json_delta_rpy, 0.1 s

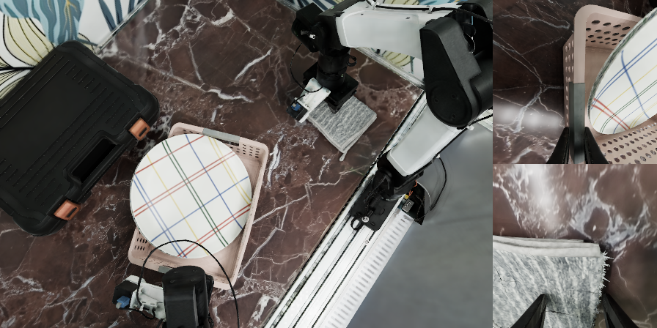R 216 -389 18, -18 2 -98, 97 -19 -18, 53. L 218 100 84, 43 -23 -87, 34 -85 40, 16. Camera 145 8 755, 17 -21 -96, -80 -60 -1

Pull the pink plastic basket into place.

{"right": {"position": {"x": -0.2, "y": 0.4, "z": 0.2}, "rotation": {"roll": 0.1, "pitch": 0.1, "yaw": 0.0}, "grip": 0.56}, "left": {"position": {"x": 6.3, "y": 3.3, "z": 0.1}, "rotation": {"roll": -0.1, "pitch": 0.0, "yaw": -2.8}, "grip": 0.10}}
